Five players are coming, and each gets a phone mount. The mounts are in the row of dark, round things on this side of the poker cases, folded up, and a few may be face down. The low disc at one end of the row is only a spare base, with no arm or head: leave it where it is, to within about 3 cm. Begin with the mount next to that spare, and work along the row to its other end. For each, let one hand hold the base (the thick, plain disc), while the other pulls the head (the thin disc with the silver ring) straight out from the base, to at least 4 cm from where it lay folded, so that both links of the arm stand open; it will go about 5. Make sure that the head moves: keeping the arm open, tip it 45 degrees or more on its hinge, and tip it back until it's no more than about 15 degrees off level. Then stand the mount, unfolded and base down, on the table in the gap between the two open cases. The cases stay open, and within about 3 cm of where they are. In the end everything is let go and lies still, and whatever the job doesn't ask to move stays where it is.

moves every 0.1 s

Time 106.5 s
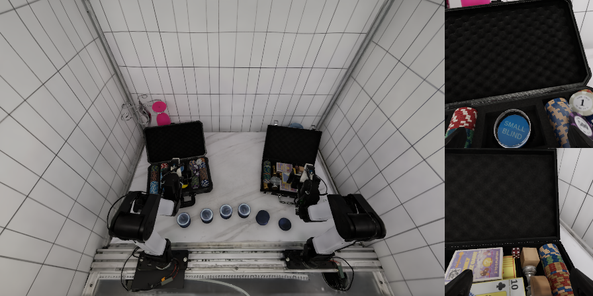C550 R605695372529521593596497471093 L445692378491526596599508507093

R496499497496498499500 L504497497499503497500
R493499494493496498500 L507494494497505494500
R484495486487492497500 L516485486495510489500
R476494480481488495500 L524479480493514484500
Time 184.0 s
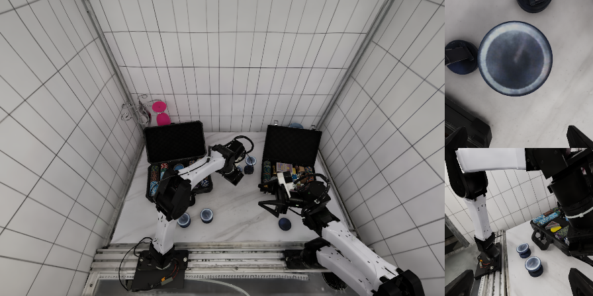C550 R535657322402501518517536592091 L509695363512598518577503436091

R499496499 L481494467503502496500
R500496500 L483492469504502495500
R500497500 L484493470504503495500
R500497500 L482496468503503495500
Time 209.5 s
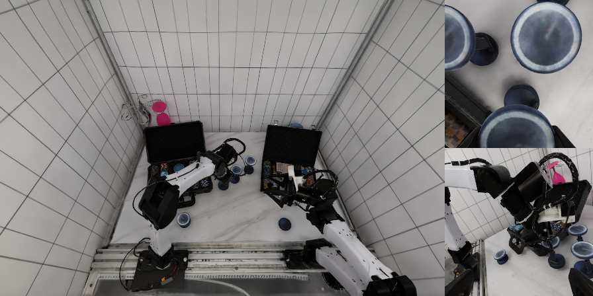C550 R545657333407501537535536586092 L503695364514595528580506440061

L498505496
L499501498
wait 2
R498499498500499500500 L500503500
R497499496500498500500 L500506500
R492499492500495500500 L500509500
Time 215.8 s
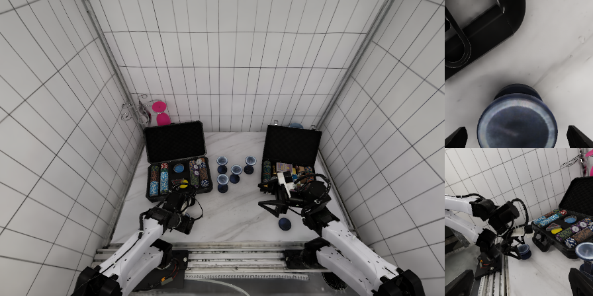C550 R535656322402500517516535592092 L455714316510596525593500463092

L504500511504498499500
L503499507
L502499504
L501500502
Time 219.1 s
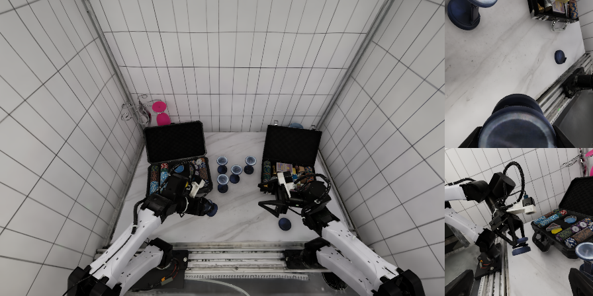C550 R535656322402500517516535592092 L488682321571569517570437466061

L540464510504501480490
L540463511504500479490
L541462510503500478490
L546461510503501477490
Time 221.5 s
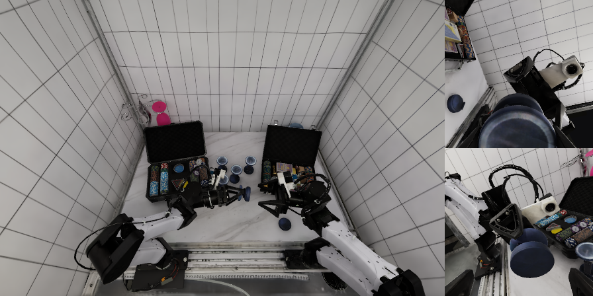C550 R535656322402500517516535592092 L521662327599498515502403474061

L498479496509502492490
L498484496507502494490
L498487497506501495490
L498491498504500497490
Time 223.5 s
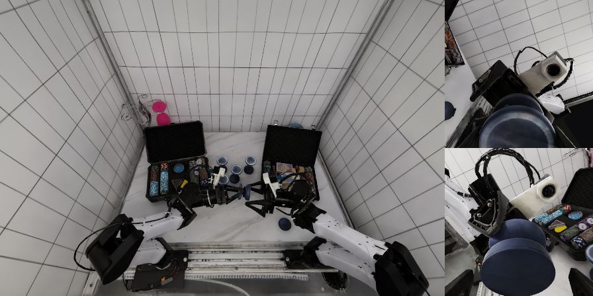C550 R524660323401503517517538591092 L521658326599491513496406467061

R499489503504501502500
R499490503503501502460
R500493502502501501460
R500497501501500500460
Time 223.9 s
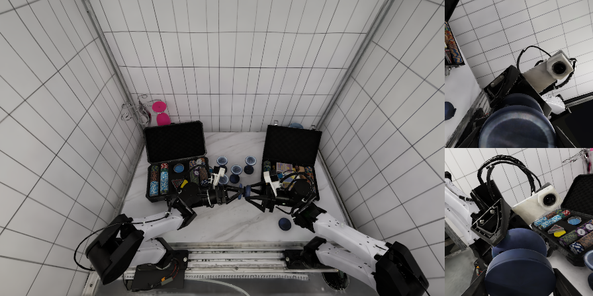C550 R523658324402501518517536592057 L520658326599491513496406467061

R500499501501500500460
R500499501501500500460
R500499500501500500460
L498500500
L496500500
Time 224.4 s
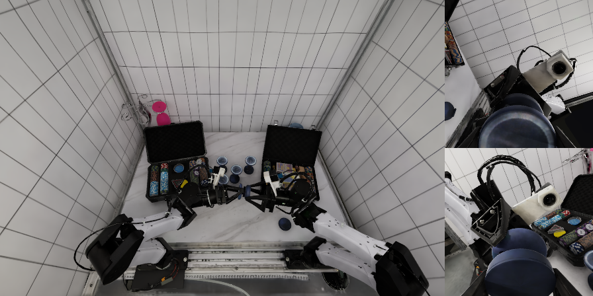C550 R523658324402501517517536592057 L520657326599491513496406467061

L488500502
L481501503
L483502502
R501503500 L484503501
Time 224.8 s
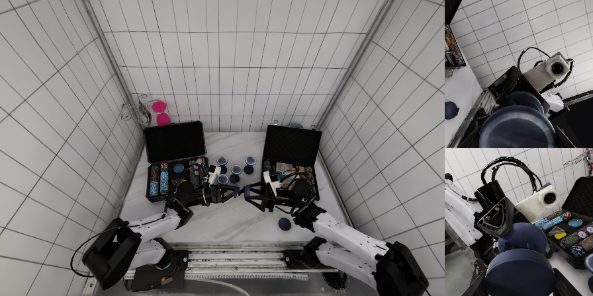C550 R523657323401501517516534593057 L516657327599491513496406465061

R501503500 L485502500
R501503501 L484502501
R501503501 L486501500
R501503501 L489501499
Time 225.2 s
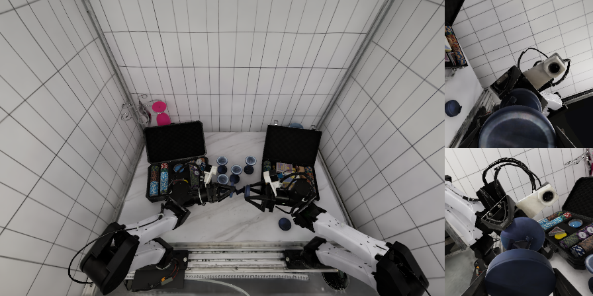C550 R523657323401501517516534593057 L512657327599490513496406465061

R501504501 L489502499
R501504501 L489502500
R501504501 L488503501
R501504501 L491503501
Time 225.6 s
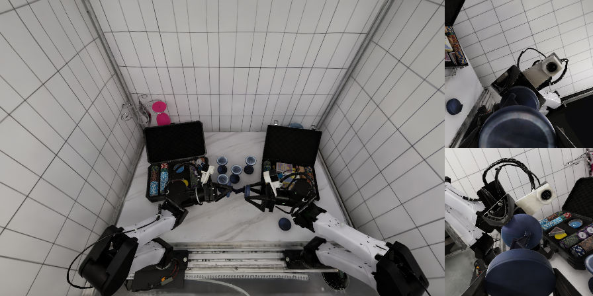C550 R523657323401500517516534593057 L510657328599490513495406465061

R501504501 L493503500
R501503500 L495502500
R501503500 L496503500
R501503500 L496503500
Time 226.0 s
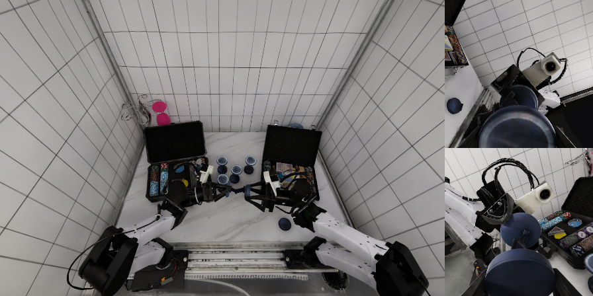C550 R523657323401501517516534592057 L509657328599490513495406466061

R501503500 L496502500
L497502500
hold
hold
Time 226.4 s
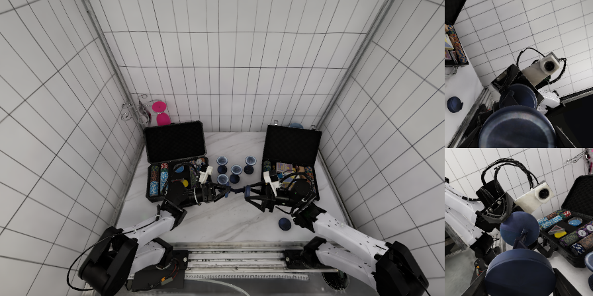C550 R523658323401501517516535592057 L508657327599490513495406466061

hold
hold
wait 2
R500493497499497501490 L497493496497501497490
R499486494497494502490 L494486492496503494490
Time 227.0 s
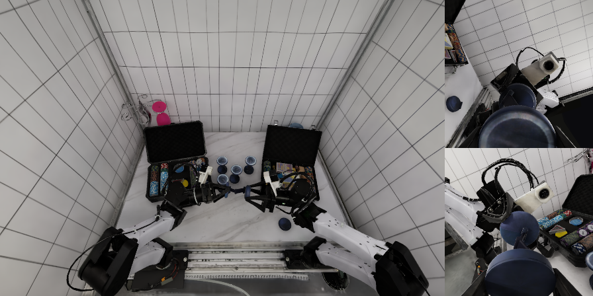C550 R523657323401501516515537592057 L508657327599490512494405468061

R499473488495488504490 L491471483493506489490
R498461484494482506490 L489459476492508484490
R498455482493479507490 L491451470491510480490
R498453481492478507490 L492448467491510478490
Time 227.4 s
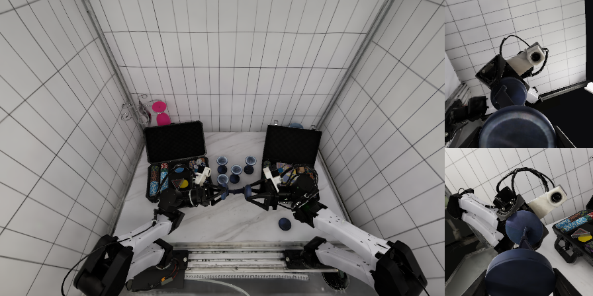C550 R522650319400497502500542591057 L505649322598480508482405476061

R498452480492478508490 L494445465492510476490
R498449478493477508490 L494441463494510474490
R497448477493477509490 L494440463496509472490
R496447476493477509490 L494440463497508472490
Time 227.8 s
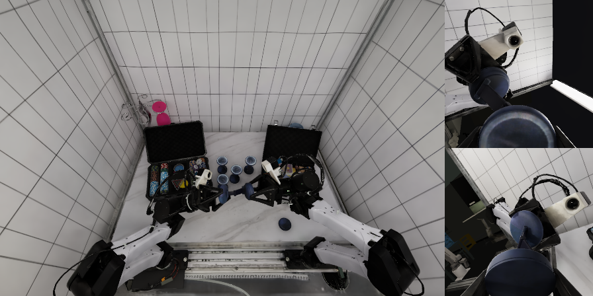C550 R521636313403489478475551582057 L505634311590458502458410488061

R496453478494481508490 L494447468498506475490
R497457479495484508490 L493454473500505478490
R499468484498490506490 L495466482501503484490
R500477490500494505490 L496475487502502489490
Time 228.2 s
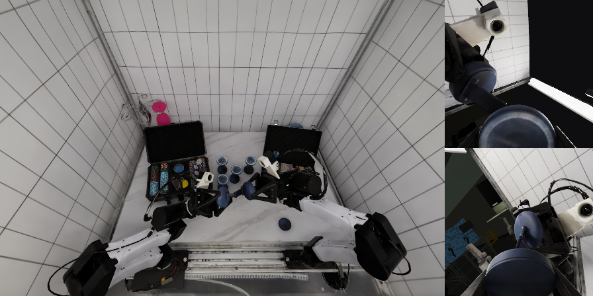C550 R520628309408483465462555574057 L504626305583444501444417493061

R502491497503502503490 L499490498503501497490
R502502503505507502490 L501503507504499503490
R504513508508512500490 L503515515505498509490
R504521512509516498490 L504524520506497513490
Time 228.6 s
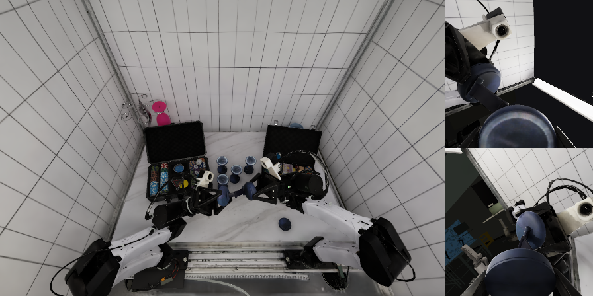C550 R521631311406485470467554577057 L505630309586450501450414492061

R502521512509515498490 L503523519506497512490
R501525513510516497490 L504526520507495513490
R501529516511517496490 L505529521509494515490
R501526514510516496490 L505526519508494513490
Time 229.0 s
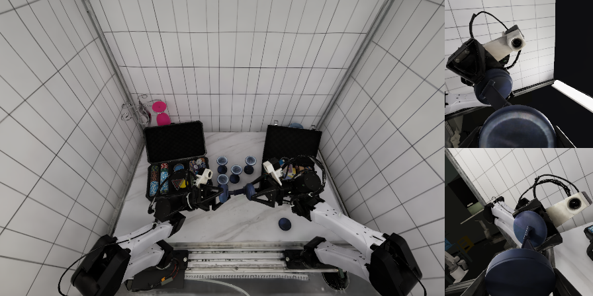C550 R522640315402491485482551584057 L505639315593463502464408487061

R501527515510517495490 L506529522509493514490
R501529516511518495490 L507531524510492515490
R501525515510516496490 L506528523510493514490
R501526515511517496490 L506529525511492514490
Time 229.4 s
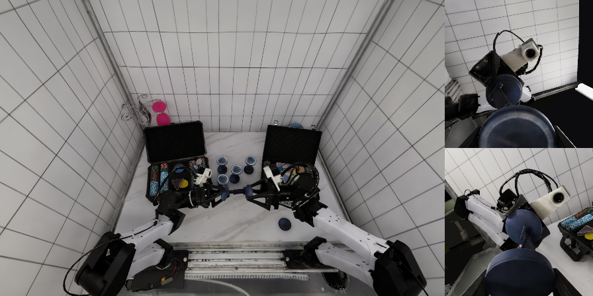C550 R523650319400497500499546589057 L506649321597477507479404481061

R500526516512518495490 L506531527513491515490
R500523514511516496490 L506528525512492513490
R500521514511516496490 L506526525512492513490
R499520514510515496490 L506525525512492512490
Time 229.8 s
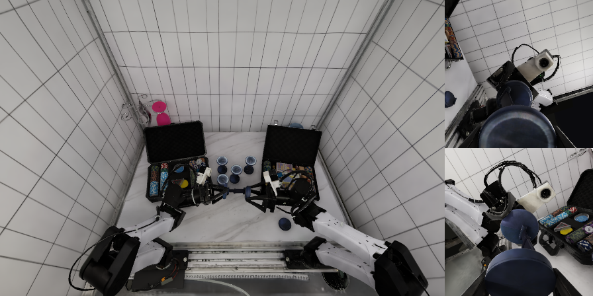C550 R523659323401502515515539591057 L506658327599489511493405471061

R499513510508511497490 L505517519510493509490
R500505506506507498536 L504510514507495506490
R501499503505504499536 L503503509505497503490
R508497500504502500530 L503502508503498502490
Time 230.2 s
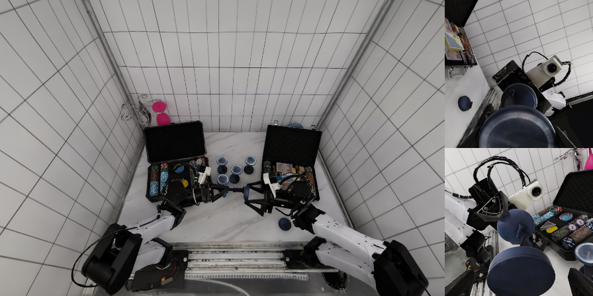C550 R524662326403504524523535591091 L506662330599494515499406467061

R512496496 L505499505503499502490
R511495493 L505499504503499501490
R508496489501496501500 L505498503
R505497488501495500500 L504497502
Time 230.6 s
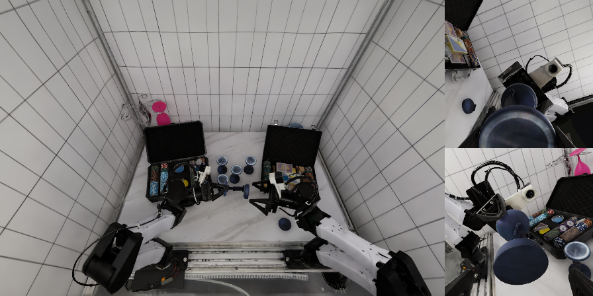C550 R529662326404503528527533590091 L507662331598495517501406465061

R505498489500495500500 L503497500
R505497489500495500500 L502497499
R505498489500495500500
R504498489500495500500
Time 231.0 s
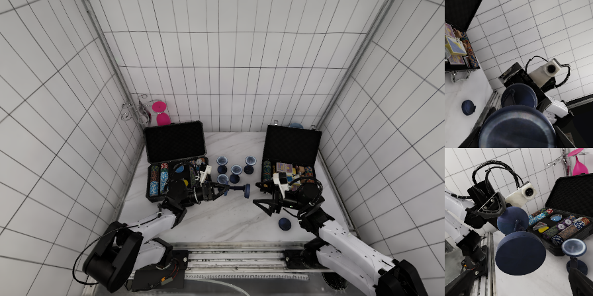C550 R532661326404503528527533590091 L507662331598494517501407464061

R502498489500495500500
R500498490500495500500
R498498491501495500500
R497498492501495500500
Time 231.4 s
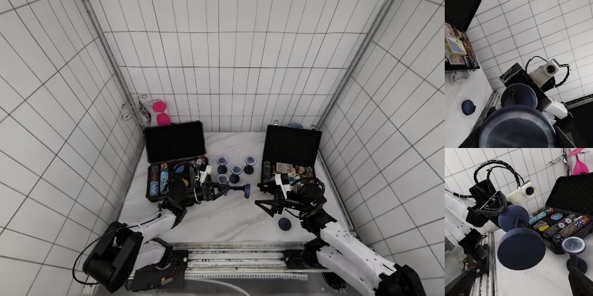C550 R534661325404503527527533590091 L507662331598494517501407464061

R497498492501496500500
R497498492501496501500
R496497493501496501500
R496497494501496501500
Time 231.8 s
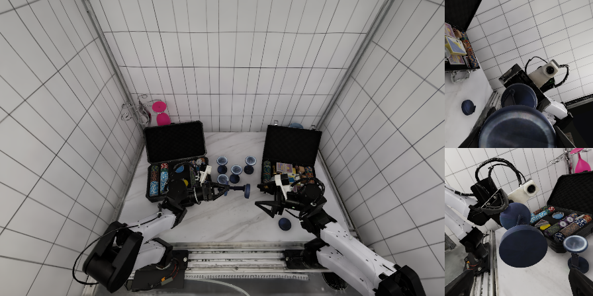C550 R534662324403503526526534591091 L507662331598494517501407464061

R497496496
R498496497
R498496498
R499497499
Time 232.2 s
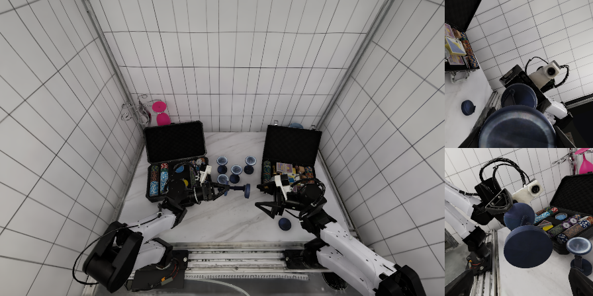C550 R533661323403503524523533592091 L507662331598494517501407464061

R499497500
R500498501
hold
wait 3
R504499504500503500500 L502501502501501505490
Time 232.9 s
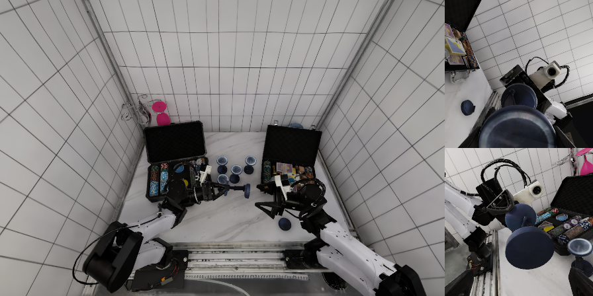C550 R533661323403502524523532592091 L507662331598494517501407464061

R508499508500506500500 L504501503502502509490
R519499518500511500500 L510502509505503516490
R528500526499516499500 L514503512508504521490
R535502531498518499500 L521511516508505526490
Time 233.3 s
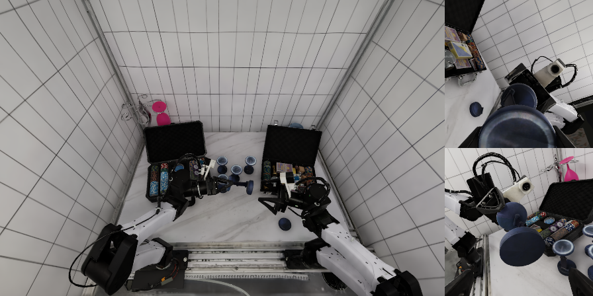C550 R539660329406501535533531589091 L511657335599504515510410457061

R535504530497517499500 L524521519506505529490
R525504521498511499500 L517529515502504524490
R524503520498510500500 L515533516502503526490
R526502522499512500500 L517531518503503527490
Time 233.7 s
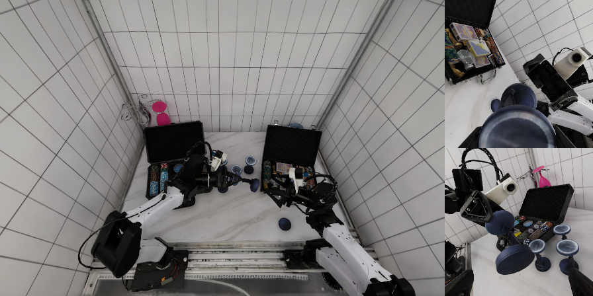C550 R549660337413502548546532583091 L519661342596526511528417452061

R525501522499513500500 L525526523506504529490
R520499518500511500500 L525526525508505530490
R511497510501507500500 L512525514505503523490
R507497507501505500500 L510529514504503524490
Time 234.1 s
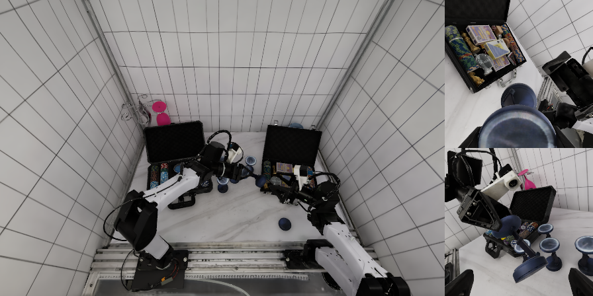C550 R553661341417503555553533578091 L528664351589544511542429444061

R505497505501504500500 L511529515504504525490
R504497505501503500500 L511521514504504520490
R504498505501503500500 L511522514505504522490
R504498505 L509525513505504525490
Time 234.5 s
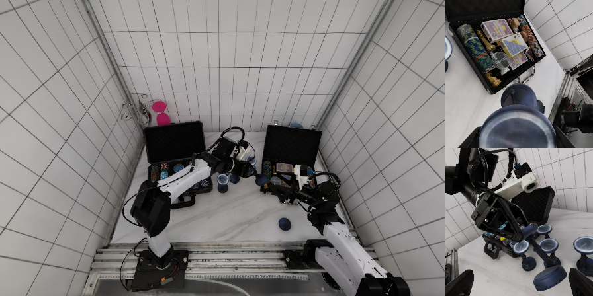C550 R554661341417502556554533578091 L535670357578562512555443439061

R503497504 L513524516506505528490
R502497503 L510528513506506530490
R501498501 L499531505505505533490
L491531501505505534490
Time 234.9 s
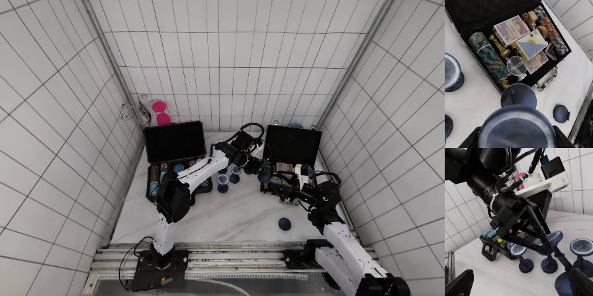C550 R555660342418502558555532577091 L543673363565575515562460432061

L484532496505505534490
L481533494505505535490
L479539493505504533490
L479542494504504530490
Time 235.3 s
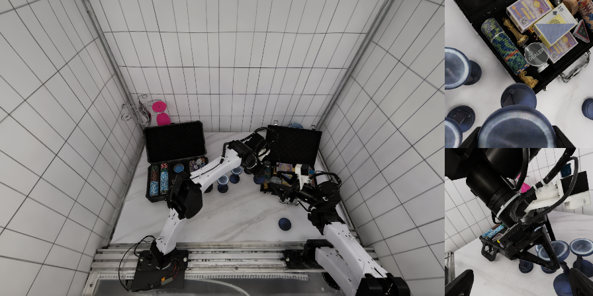C550 R555660342419502558555532577091 L544681364541589520566487426061

L478541494502503526490
L481528497501502519490
L484520499501501513490
L486515498500501509490
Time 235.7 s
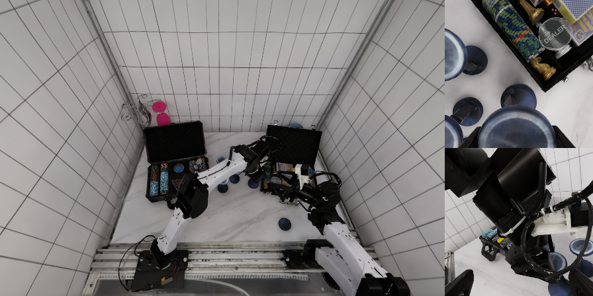C550 R555660342419502558555532577091 L541689363528594522566498425061

L489516497499501508490
L489519495499501508490
L490520495498501507490
L490522494498502507490
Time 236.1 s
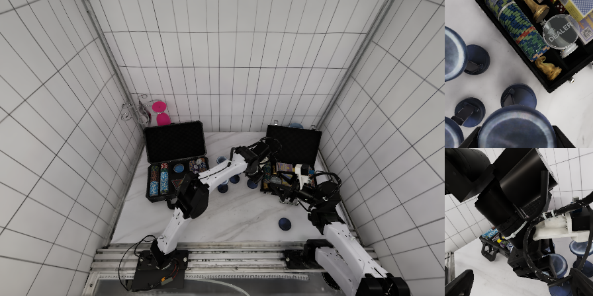C550 R555660342419502558555532577091 L541691364526594523566501425061

L490518495498501507490
L491517495498501506490
L491516495498501506490
L491516494497501506490
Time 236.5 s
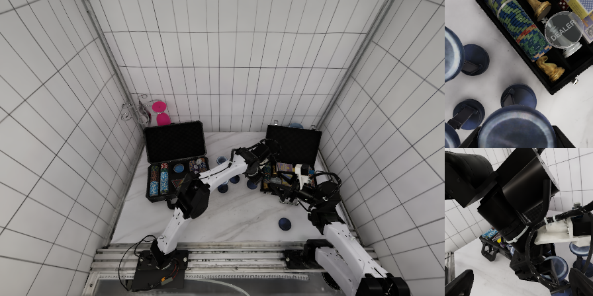C550 R555660342419502558555532577091 L541693364525594524566502425061

L490514494497501506490
L490513494497501506490
L490513494497501506490
L490513494497501506490
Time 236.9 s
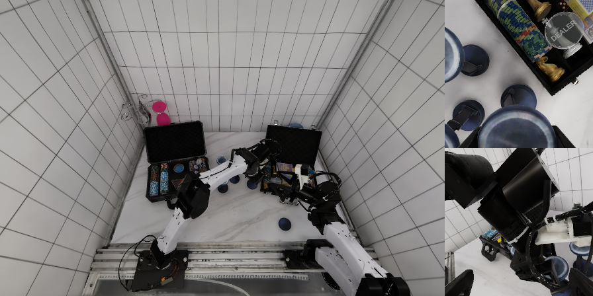C550 R555660342419502558555532577091 L541693364525594524566502425061

L490513494497501506490
L490512494497501506490
L492509495497501505490
L494506496498500503490
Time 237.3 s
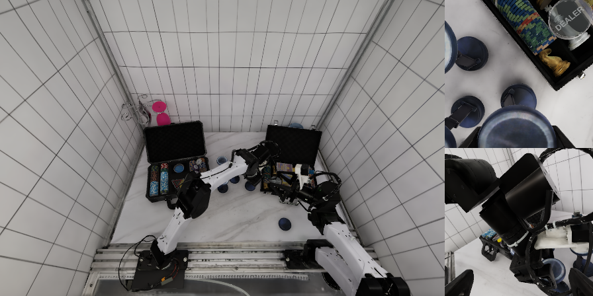C550 R555660342419502558555532577091 L539696363522595522565503424061

L496503498
L498500499
L500497500
L501496501
L501496501
L501496501
L501496501
L501496501
L501496501
L501497501
L501496501
L501500501
L501503501
L501506501
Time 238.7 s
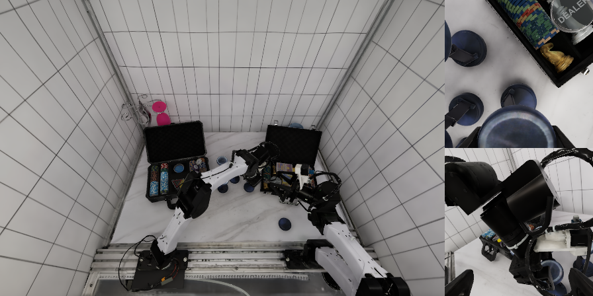C550 R555660342419502558555532577091 L538697362520596521565503424061

L501510500
L500508500
L501505501
L502500502501500499518
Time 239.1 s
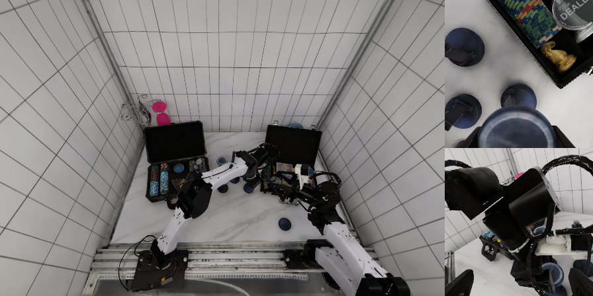C550 R555660342419502558555532577091 L538699362520596521565503424061

L501500501500500499518
L500492500500500499517
L499483499
L496473496
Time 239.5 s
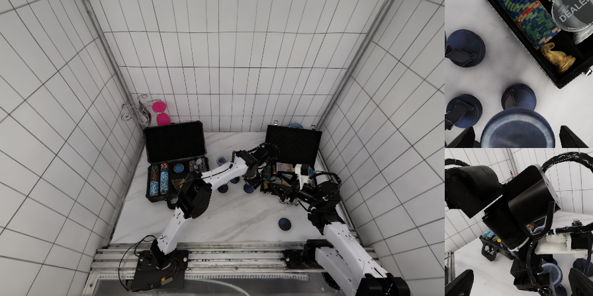C550 R555660342419502558555532577091 L539698362520596521565503424078

L492465492
L481465483
L472466476
L474474477
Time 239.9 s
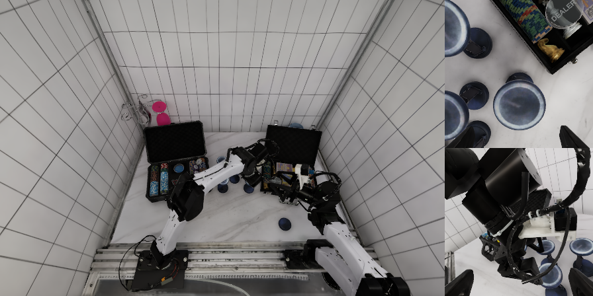C550 R555660342419502558555532577091 L534688359522595522565503424078

L474482477
L478489480
L478495479498500502500
L481493482
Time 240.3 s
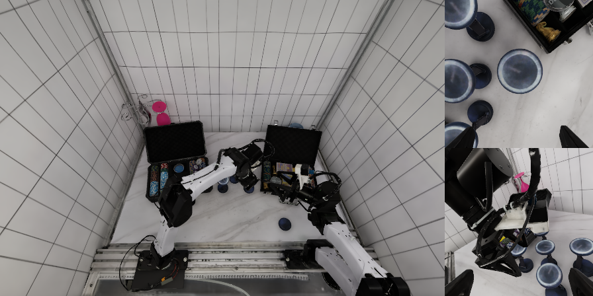C550 R555660342419502558555532577091 L527683353521595522565503424078

L484492485
L488493488
L489495489
L490498489
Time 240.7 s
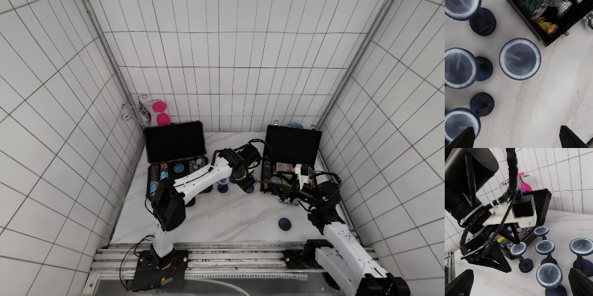C550 R555661342419502558555532577091 L525680351522595523565503424078

L489498489
L489498489
L490497489
L491499491
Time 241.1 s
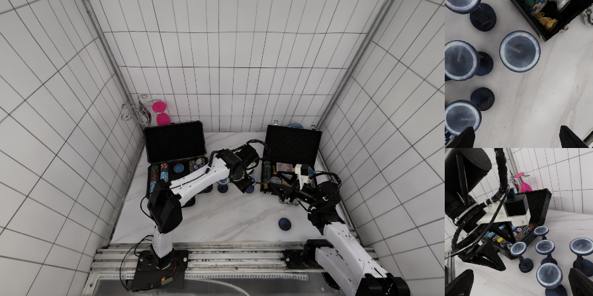C550 R555661342419502558555532577091 L522679349522595523565503424078

L493500492
L495502493
L495502494
L495502495
L495502495
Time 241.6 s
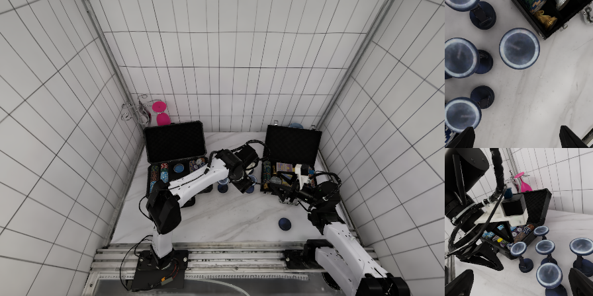C550 R555661342419502558555532577091 L522679348522595522565503424078

L496501495
L498500497
hold
hold
